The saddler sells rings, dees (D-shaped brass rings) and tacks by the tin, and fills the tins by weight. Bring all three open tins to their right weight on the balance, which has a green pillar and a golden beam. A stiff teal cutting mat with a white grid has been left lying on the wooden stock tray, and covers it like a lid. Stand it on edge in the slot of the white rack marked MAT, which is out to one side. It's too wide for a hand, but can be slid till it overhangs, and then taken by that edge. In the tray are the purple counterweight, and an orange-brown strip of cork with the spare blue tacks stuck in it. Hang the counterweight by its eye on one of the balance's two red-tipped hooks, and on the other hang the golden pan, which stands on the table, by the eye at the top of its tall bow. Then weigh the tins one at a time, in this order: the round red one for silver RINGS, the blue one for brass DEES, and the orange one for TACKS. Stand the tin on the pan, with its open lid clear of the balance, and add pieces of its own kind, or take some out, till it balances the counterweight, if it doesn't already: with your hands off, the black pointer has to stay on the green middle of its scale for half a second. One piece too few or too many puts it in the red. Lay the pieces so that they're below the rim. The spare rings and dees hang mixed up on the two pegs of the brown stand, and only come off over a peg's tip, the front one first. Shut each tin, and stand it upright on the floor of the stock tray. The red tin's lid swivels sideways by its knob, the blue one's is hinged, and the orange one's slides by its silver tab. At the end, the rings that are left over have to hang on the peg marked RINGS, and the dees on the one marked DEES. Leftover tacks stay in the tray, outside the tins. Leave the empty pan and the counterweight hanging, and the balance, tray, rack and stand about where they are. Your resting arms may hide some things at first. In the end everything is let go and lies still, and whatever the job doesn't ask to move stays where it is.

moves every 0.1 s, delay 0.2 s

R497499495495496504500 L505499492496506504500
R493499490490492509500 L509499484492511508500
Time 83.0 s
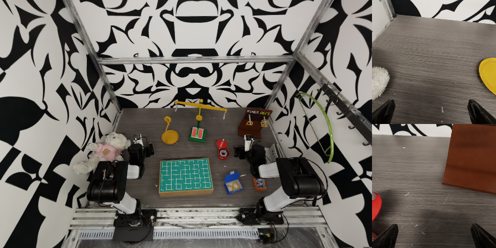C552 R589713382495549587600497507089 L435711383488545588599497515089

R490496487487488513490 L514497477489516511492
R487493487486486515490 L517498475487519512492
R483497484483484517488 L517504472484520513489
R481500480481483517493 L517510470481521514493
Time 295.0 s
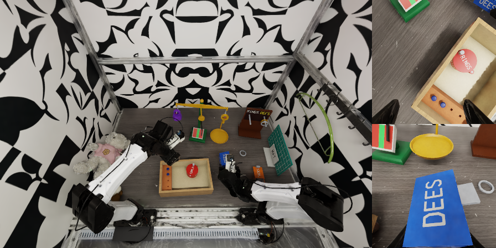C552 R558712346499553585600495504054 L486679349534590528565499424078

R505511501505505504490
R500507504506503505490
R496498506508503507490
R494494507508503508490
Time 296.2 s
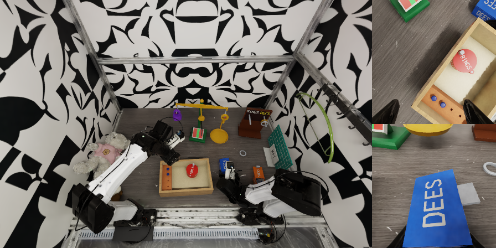C552 R559722345501551586600497500054 L486679349534590528565499424078

R501502499
R501502498
R501502498
R501502498500499501525
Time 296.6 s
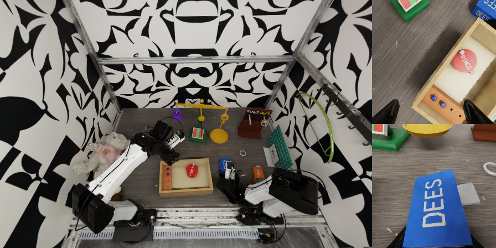C552 R559722345501550586600498500054 L486679349534590528565499424078

R501502498500499501525
R501501498500499500517
hold
hold
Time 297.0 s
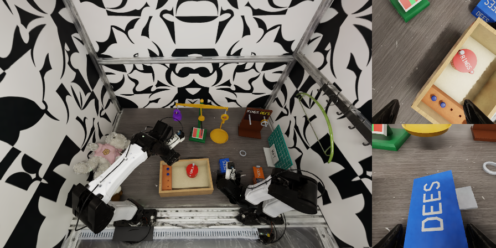C552 R559722345501550587600499500078 L486679349534590528565499424078

hold
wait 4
R500494492
R500489484
R503484475
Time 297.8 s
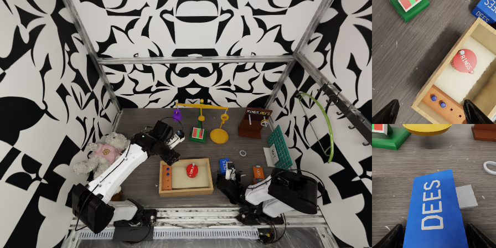C552 R559722344499550586600498502078 L486679349534590528565499424078

R510483470500505498500
R522477482500505498500 L515502502500504500500
R534471495500505498500 L529505504499507501500
R537477504501506497500 L529504505499507501500
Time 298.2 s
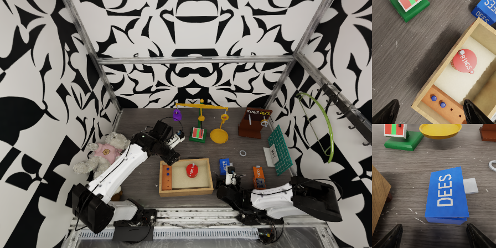C552 R555713335490550586599507508078 L488680349534590526563499422078

R538486512499505493491 L534502508501508500500
R538496517496504488491 L536500509502508500500
R538492522496504489495 L543501510502510500500
R522493515497500492500 L534501508501508500500
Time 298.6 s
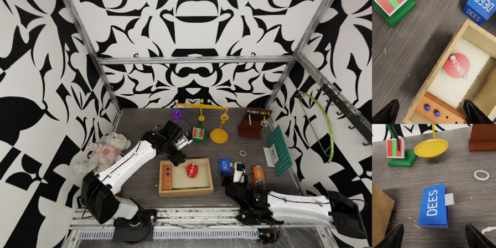C552 R567705340497547588599511497070 L499683350535592520554498416078

R517494516496498492495 L532503508501507500507
R518494520495499493495 L535502507502508500507
R524487527497502497500 L544504507502510500500
R512483523 L536504505501509500500
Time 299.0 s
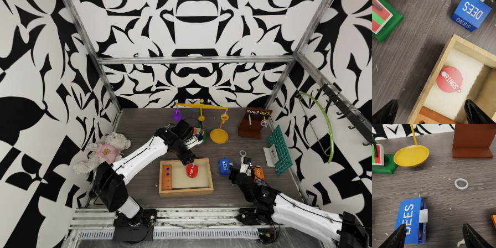C552 R575704345505550586600504493066 L508684351535592517549498413084

R508478526502497501494 L534505506501509500500
R510477529502497501494 L536504506501510500500
R518476534502499500500 L544506505501511500500
R511477528503498501500 L535507501500510501500
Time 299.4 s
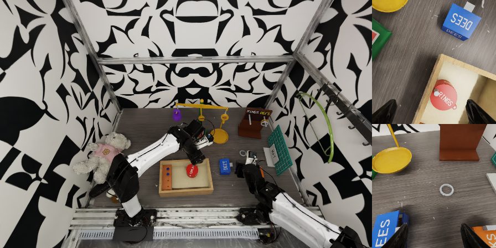C552 R583702351510553584599501487060 L520687353536592514540499409084

R510476529505496501500 L533509499500510501505
R514475531505497501500 L534509501499510501505
R522473536505499501500 L541510501499511501500
R515473532506498501500 L533510498499510501500
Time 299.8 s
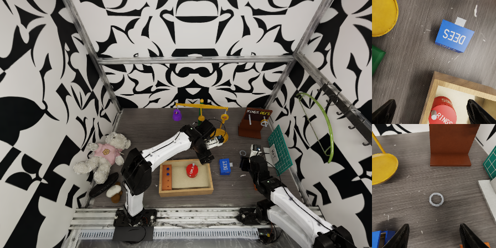C552 R591700358513555583599500484060 L532689355536592512531500405088

R514474531506497500500 L531513495498510502500
R517475532506497500500 L532513495498511502500
R525473537506499500500 L541514498498512501500
R519475531506498500500 L531514495498511501500
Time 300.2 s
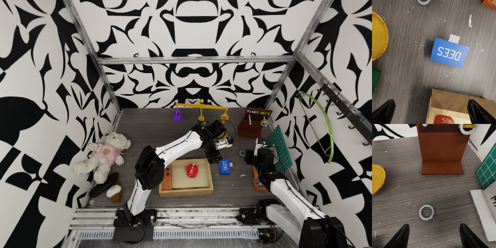C552 R600697367515556581598499482060 L546693356537592509521501402088

R519475531507497500500 L528519493497511502500
R522477533507497500500 L527521493497512502500
R529477537506499499500 L535524496498514502500
R521478531506498499500 L526523493497512502500
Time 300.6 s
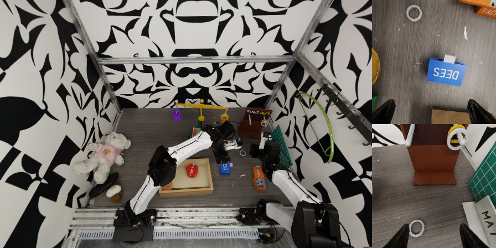C552 R606695373516555582598499481060 L555697357538592506512502401088

R520477532507497499500 L512525490497509503500
R520480531507497499500 L499523489496505503500
R523482532506498499500 L498520493497503502500
R520483529506498499500 L500517495
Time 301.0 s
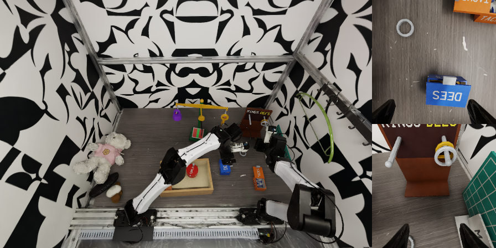C552 R615692382517554582598499481060 L561705356535593502504500400088

R515483525506498499500 L504509498
R511485523505498499500 L504504498500502498500
R507487521505499500500 L504499498500502497500
R506489520505499500500 L503499497
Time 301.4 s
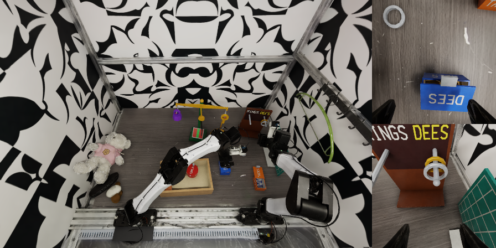C552 R618691387516553583598499482060 L561709356534594501503500400088

R506490518504500500500 L502498496
R506490518504500500500 L503495497
R506489518504500500500 L503493497
R506489518505500500500 L502493497
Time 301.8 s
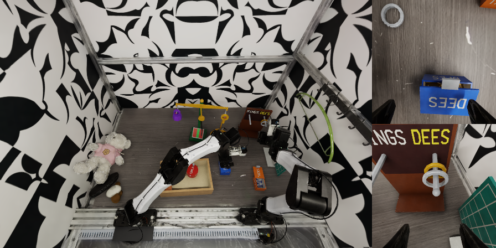C552 R619691391516553583598499482060 L561711356535594500503499400088

R505489516504500500500 L501494498
R504490513504500500500 L501493498
R504489511504500500500 L501493499
R504490509504500500500 L501495500
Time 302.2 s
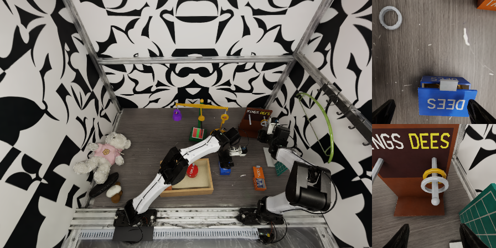C552 R620691393516553583598499482060 L561710355536593500502499400088

R504490509504500500500 L500497500
R504490509504500500500
R503491507503500500500
R501494505
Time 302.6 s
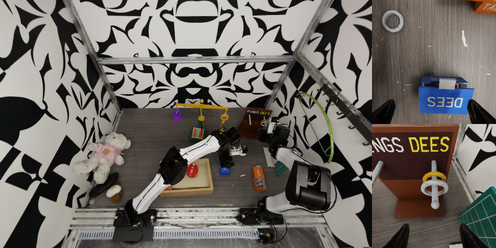C552 R620690394516552584598499482060 L562709355537593500502499400088

R501498502
hold
hold
hold
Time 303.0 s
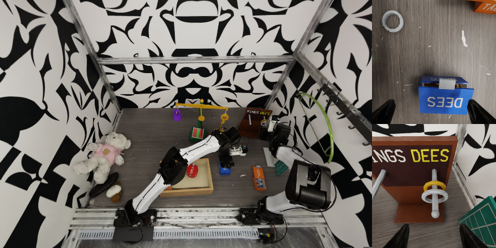C552 R620689396516550585598499483060 L562709355537593500502499400088

hold
R502501502 L500502500
R502501505 L500503500
R502501508 L500504500
R502501509 L500505500
R502501509 L500506500
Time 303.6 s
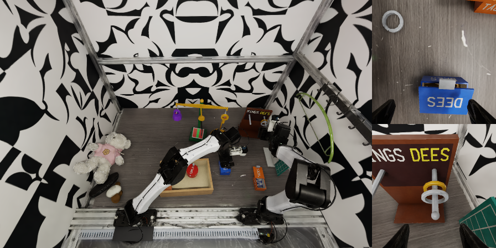C552 R621689397516551585598499483060 L562709355537593500502499400088

R502500509 L501505500500501500500
R501500509 L501505500
R501499509 L501505500
R501500509501500500500 L501506500
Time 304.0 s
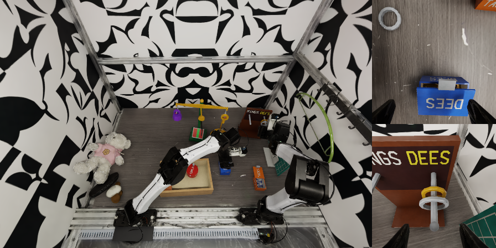C552 R622690400516551585598499483060 L561710355536593499501499400088

R501500509 L501507500
R500500509 L502506500500501500500
R499500508 L501505500
R499499508 L501508500
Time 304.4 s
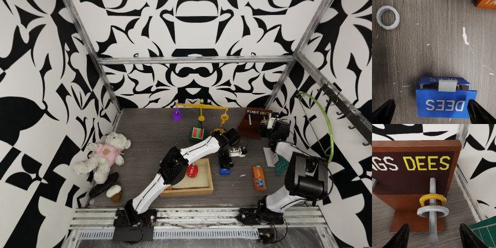C552 R622690403516550585598499483060 L561712355536593500501499400088

R500500508 L501510500500502500500
R500500509 L501512499
R500500507 L500511499
R499500506 L501512499
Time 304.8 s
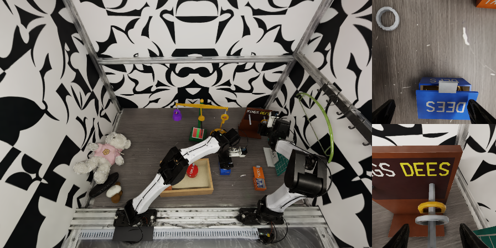C552 R623690405516550585598499483060 L561713355536593499500499400088

R499500505 L501512499500502500500
R499501505 L502511500
R499501504 L502508500
R499502502 L501507500
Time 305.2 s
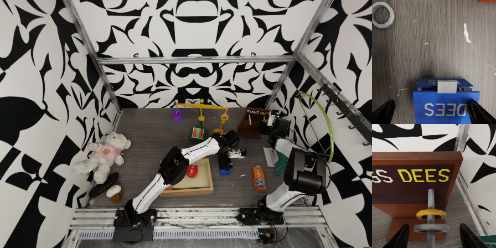C552 R624690407516549585598499483060 L561715355536593499498500400088

L501507500
R499502500 L500508499
R499502500 L500507499
R499502500 L500507499
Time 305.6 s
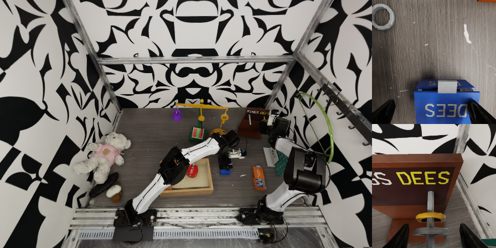C552 R624690407516549585598499483060 L562715355536593499498500400088

L500506499
L500506499
L500506499
L499506500
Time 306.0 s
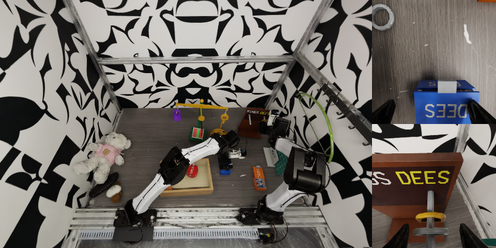C552 R624690407516550585598499482060 L562715355537593499498500400088

L499506499
L499505500
L499505500
L499504500
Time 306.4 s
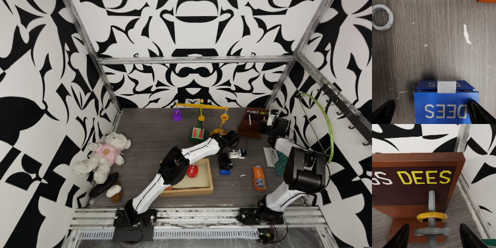C552 R623690407516550585598499482060 L562716355537593499498500400088

L499504500
L499504500
L499504500
L499504500
L499503500
L499503500
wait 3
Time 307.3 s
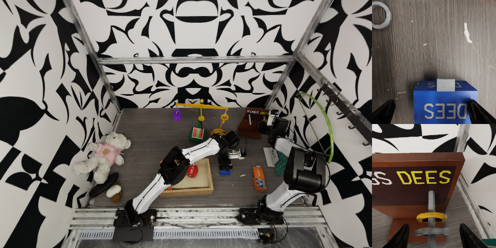C552 R623690407516550585598499482060 L562717355536593499498500400088

hold
R500500500500499500473 L499496497
R500500500500499500473 L498493495
R499500500500500500486 L497491493
R500500500500500500493 L497491493
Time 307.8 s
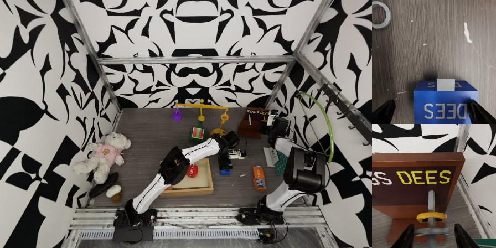C552 R623690407516550585598499482040 L562717354536593499498500400088

R500500500500500500493 L496490490
R500500500500500500494 L494490488
R500500500500500500504 L493489486
R500500500500500500490 L494489486
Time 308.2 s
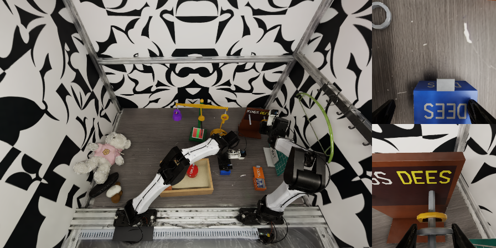C552 R623690407516550585598499482040 L561717354537593499497500400088

L495489488
R500500500500500500504 L496489492
L496489494
L498487497
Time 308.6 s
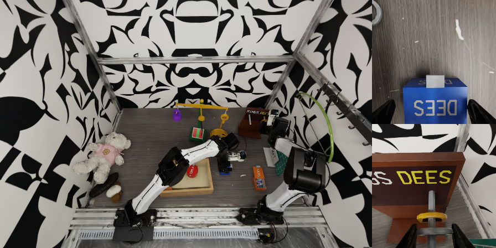C552 R623690407516550585598499482040 L560717351536593497496499400088

L499483500
L500483501
L500483501
L500483501
L500484501
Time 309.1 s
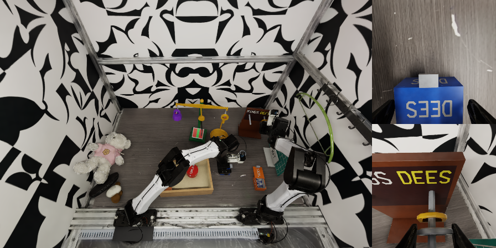C552 R623690407516550585598499482040 L559718349535594496496498400088

L500488501
L500494501
hold
L499504500
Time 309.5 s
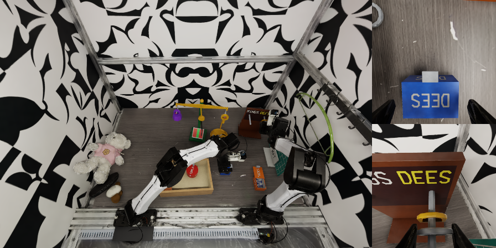C552 R623690407516550585598499482040 L560713350537593499497500400088

L499504500
L500504500
L500504500
L500504500
L500504500
L500504500
L500504500
L500504500
L500504500
L500503500
L500503500
L500503500
L500503500
R500495499 L500511500
R500491498 L500519500
R500487496 L499524501499500500500
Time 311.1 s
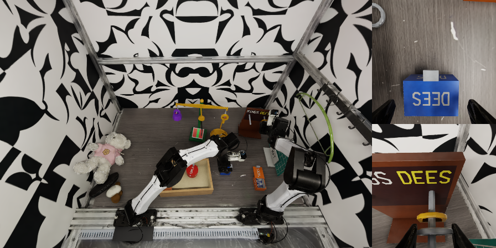C552 R623690407516550585598499482040 L560713350536593499497500400088

R499483494 L501524502
R499482490 L503519503
R499480487 L504514503
R499481482 L504510503500500498500
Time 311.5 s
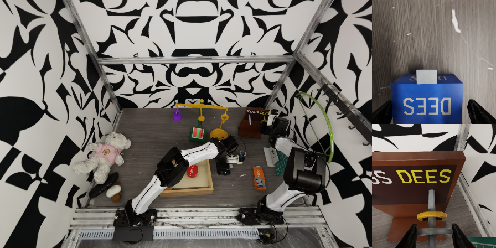C552 R623690406515552584598499482040 L558720349534594498497499400088

R498487477 L504508503
R497495471 L504506503
R496499469 L503504502
R489498468 L502503501
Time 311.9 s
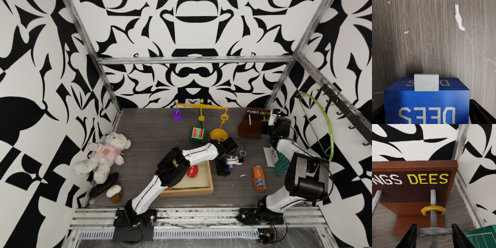C552 R622685402516550585598499482040 L559723349535594498497499400088

R481496467 L502502501
R469497475 L502502501
R461500485 L502502501
R461503492 L502502500
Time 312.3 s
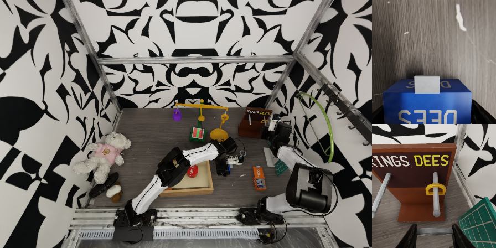C552 R617685393515550585599499483040 L559723349535594498497499400088

R468506500 L501502499
R477504505501505501500
R482502509501505501500
R486502512501505500500
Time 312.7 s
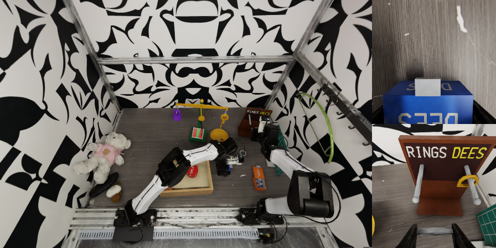C552 R602687393512551585599499487040 L559724349536593498497499400088

R493495511503504500500
R499490513504504500500
R505488514505504500500
R505489515505503500500
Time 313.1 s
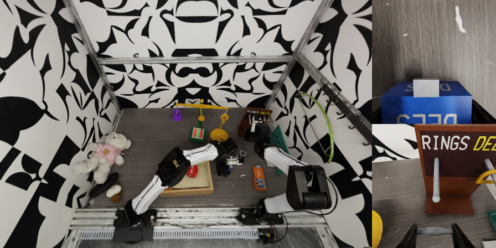C552 R597690396513553584599498486040 L559723349536593498497499400088

R504490514504502500500
R504491513504502501500
R505490513504502501500
R505491512504502500500
